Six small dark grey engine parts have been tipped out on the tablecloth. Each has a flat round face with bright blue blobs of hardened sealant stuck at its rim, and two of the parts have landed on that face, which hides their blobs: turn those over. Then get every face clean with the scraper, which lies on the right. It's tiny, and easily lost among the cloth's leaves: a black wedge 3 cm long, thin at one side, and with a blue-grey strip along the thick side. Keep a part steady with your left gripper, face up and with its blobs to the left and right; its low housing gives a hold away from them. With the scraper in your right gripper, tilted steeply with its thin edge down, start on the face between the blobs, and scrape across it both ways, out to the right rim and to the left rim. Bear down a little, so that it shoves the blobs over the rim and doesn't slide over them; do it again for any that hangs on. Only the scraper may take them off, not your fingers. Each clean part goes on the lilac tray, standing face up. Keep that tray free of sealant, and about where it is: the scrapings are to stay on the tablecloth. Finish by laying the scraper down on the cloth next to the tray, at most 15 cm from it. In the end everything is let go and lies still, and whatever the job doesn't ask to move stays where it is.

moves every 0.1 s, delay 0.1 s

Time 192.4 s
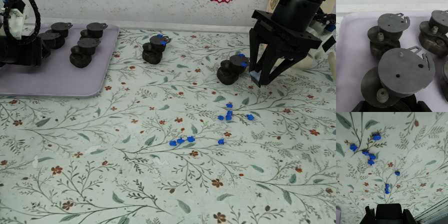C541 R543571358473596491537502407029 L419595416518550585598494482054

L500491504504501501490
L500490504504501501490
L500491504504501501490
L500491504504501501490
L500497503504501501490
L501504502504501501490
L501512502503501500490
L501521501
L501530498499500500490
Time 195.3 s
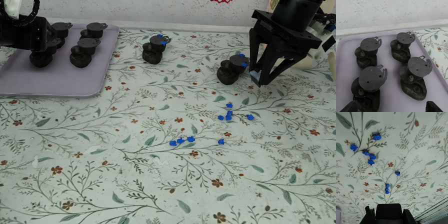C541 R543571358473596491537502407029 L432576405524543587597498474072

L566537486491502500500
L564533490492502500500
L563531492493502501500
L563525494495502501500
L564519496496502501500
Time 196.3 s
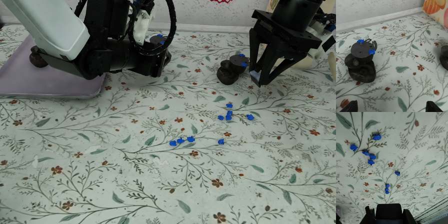C541 R543571358473596491537502407029 L501585399548541578586499449072

L561533492492503506500
L559533491492503507500
L556532492492503507500
L542522495494502505500
L528514498496501503500
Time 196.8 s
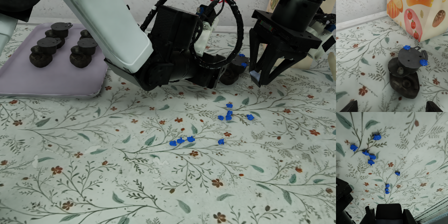C541 R543571358473596491537502407029 L532588396557538573579499438072

L507514499495498504500
L496517501495497505500
L491520502494496506500
L491521501494496506500
L491521501494497506500
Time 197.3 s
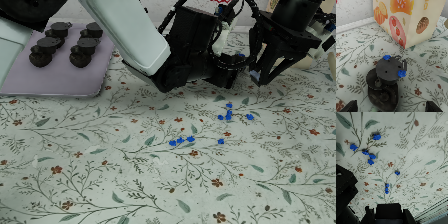C541 R543571358473596491537502407029 L537586395559536572578499437072

L491520501494497506500
L492519500494497506500
L493516500494498505500
L495511500496499504500
L496508500497499503500
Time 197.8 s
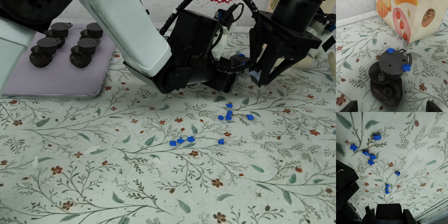C541 R543571358473596491537502407029 L535590395556541572579499439072

L497505500
L497502501
hold
hold
hold
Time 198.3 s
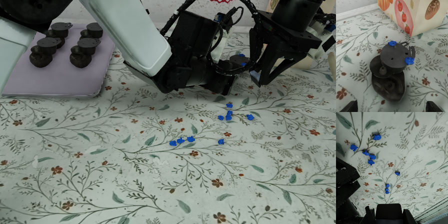C541 R543571358473596491537502407029 L534592395555544572580500439072

L501498500
L501498500
L501498500
L501498500
L501498500
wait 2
L502502503
L504507505499500500500
L508514513
L510520518
L511524521
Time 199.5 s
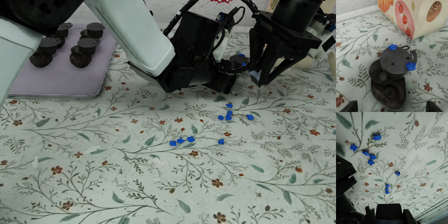C541 R543571358473596491537502407029 L537593399555542572580500440072

L512525520
L510518515
L508511510499500501500
L504506503
L501506500
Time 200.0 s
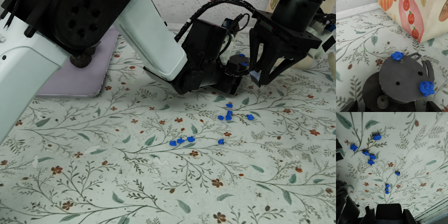C541 R543571358473596491537502407029 L541598406554542573580500441072

L500507498
L499508498
L499508498
L500507498
L500507498
L500504498
L500502499
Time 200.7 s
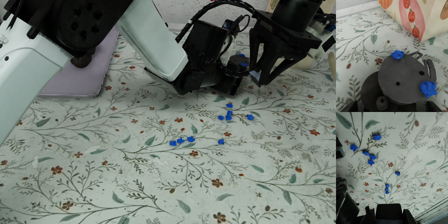C541 R543571358473596491537502407029 L541600406554543573580500441072

hold
hold
hold
L501500499500501500460
L501499499500501500460
L501500499500501500460
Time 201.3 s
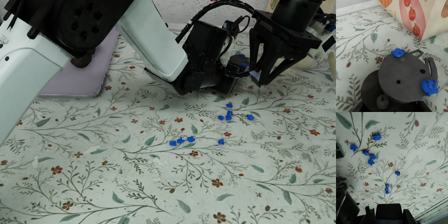C541 R543571358473596491537502407029 L541600406554543573580500441054

L500500500500500500460
L500499500500500500460
L505471507507500494490
L509442514514499489490
L510440510513501490490
L510437506511504492490
L507426496513511491490
L504415485516519491490
L494417468518530491490
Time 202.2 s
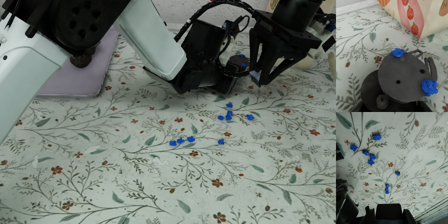C541 R543571358473596491537502407029 L539600403557546568577500436054

L488418457521538490490
L482424452522542489490
L479431449523544489490
L477441447520544489490
L476450444517545490490
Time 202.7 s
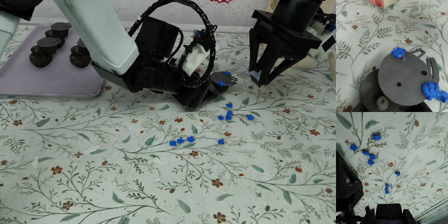C541 R543571358473596491537502407029 L523600384578550538546497411054

R487503506499501505490 L479455449516541489490
R475506512498502511490 L481459453515538489490
R458509516496502519490 L486465460514532489490
R446509516494502525490 L488471464512527489490
R444514511492502526490 L493479472511521489490
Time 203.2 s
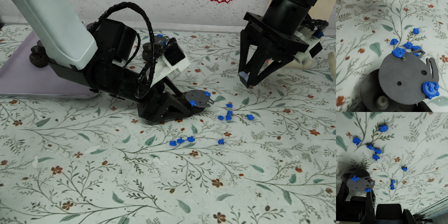C541 R535575362462592487534501406029 L511600370587548513515500401054

R446518506491502525490 L495488478509517489490
R452520502492501522490 L498491481507513490490
R458523500493500518490 L500494483504510492490
R468523497495500513490 L499500484498506495490
R474524496496500509490 L497506484493504499490
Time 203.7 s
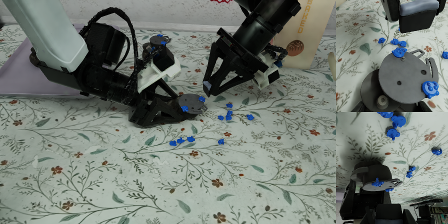C541 R522583364444580480532499405029 L509599368589544510508506400054

R484513492498499506490 L496509483492504500490
R491503490499498504490 L494512482491503501490
R495498491500498503490 L495512482491503501490
R495497493500498503490 L495512482491503501490
R495496494500498503490 L495512482491503501490
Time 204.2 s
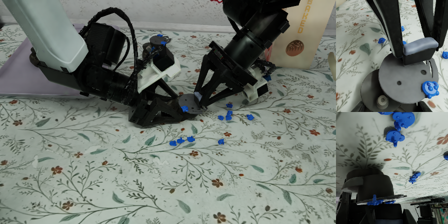C541 R519588363441578478532498405029 L509599368589544510508506400054

R495496494500498503490 L495512482491503501490
R494496494500498503490 L495512482491503501490
R494495494501498503490 L495512482491503501490
R495496495501498503490 L495512482491503501490
R497496496 L495512482491503501490
R498494499 L496511483492503501490
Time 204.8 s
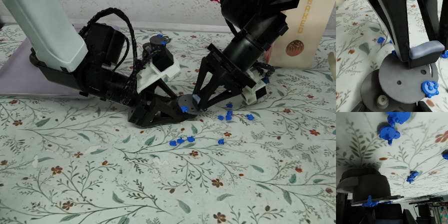C541 R518588361440577477533497406029 L508600368590544508507504400054

R499495501 L497510485493502501490
R499496501 L498510487493502501490
L498510487494501501490
L498510488494501501490
L498510488494501502490
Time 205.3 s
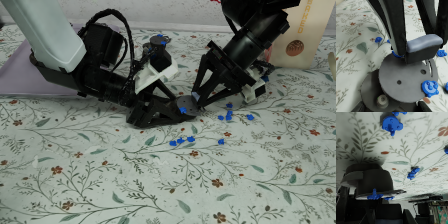C541 R517587362439576478534499406029 L508600367590543507506504400054

L499510489493501502490
L499510489494501502490
L499510489494501502490
L499510489494501502490
L499510489494501502490
L499510489494501502490
L499510489494501502490
L499510489494501502490
L499510489494501502490
R497501508500499504490 L500504497491501499490
R493501517501498509490 L502498505489501497490
R496510512498499508490 L502499505490501497490
R501522505495500505490 L502499504493500498490
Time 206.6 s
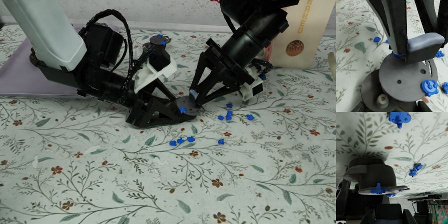C541 R515585363436573478536503407029 L508600367591542502504497400054

R511530498493502498490 L502498503
R515532495493502492490 L502498504
R507517496495502495490 L499504503497498502490
R498504497498502499490 L497510502496496504490
R494504490496501500490 L494518498494495507490
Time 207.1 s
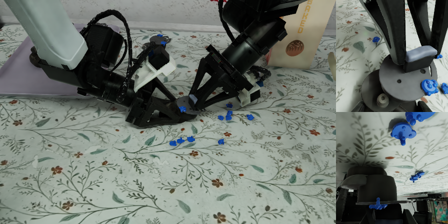C541 R516589362435572476536500407029 L508600367591541501504495400054

R491503482494500500490 L491526494492494510490
R489507465485498500490 L487536493490492514490
R489511451476496499490 L483545491488490517490
R486503444471495503490 L480552490487488520490
R480496432466493506490 L477558491486487523490
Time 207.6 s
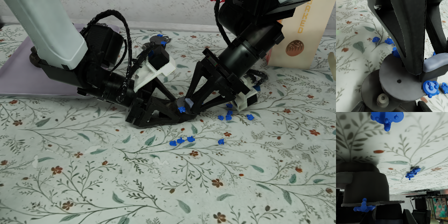C541 R513589357435570470537496407029 L508600367591541501503496400054

R483493444470495506490 L476559492486487524490
R490491461475499505490 L475561492486486525490
R496496477480501502490 L484538505494488518490
R499500484484501500490 L493516518503490512490
R505491519503505498490 L498502518505493506490
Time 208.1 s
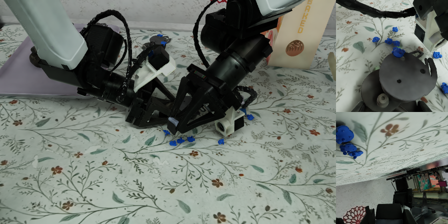C541 R506584340432554450546478414029 L508600367591541501503496400054

R509482551520509497490 L503489516507496501490
R525492570531511482490 L504484514507498499490
R541503581537513467490 L505480511506499497490
R537520558527510461490 L505481511506499497490
R529533533516507460490 L505481511506499497490
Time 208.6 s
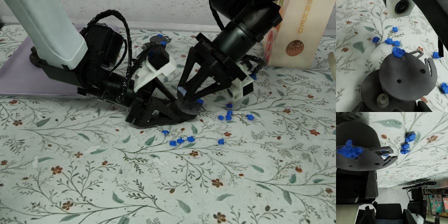C541 R512580361440577478536501407029 L508600367591541501503496400054

R522531517509505464490 L504481511506499497490
R515528511507503467490 L504481511506499497490
R512525508504503474490 L505481511506499497490
R511523506502503480490 L505481511506499498490
R516526501499504483490 L504482511507499498490
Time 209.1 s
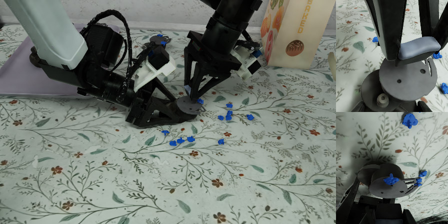C541 R514585365466593489536502407029 L508600367591541501504494400054

R519527497497503485490 L504482511507499498490
R519521500498503485490 L500498505502498501490
R520517502500503484490 L496513498497497505490
R528514503500502484490 L492522494495496507490
R535510504501502485490 L489530490492495510490
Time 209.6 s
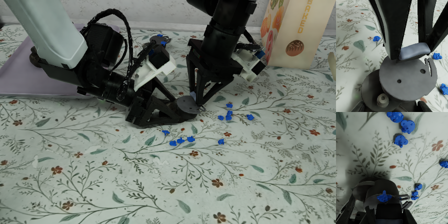C541 R518588364475596489535498406029 L508600367591541501505493400054

R548517504499503480490 L483541485488494513490
R562525502497503473490 L478551480483492517490
R580525502497505465490 L473561474480491521490
R599526503497506457490 L467569468476490524490
R607525503497507453490 L465572466475490525490
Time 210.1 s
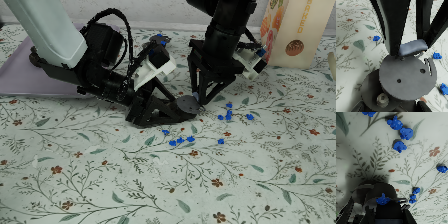C541 R523589365483598491535497406029 L508600367591542502505493400054

R600522500496506455490 L463575463473489526490
R562513497496502470490 L471556477480491520490
R537509494496499480490 L480536491488492514490
R499491505501497504490 L489518498495496508490
R466472516505494525490 L498501504502499502490
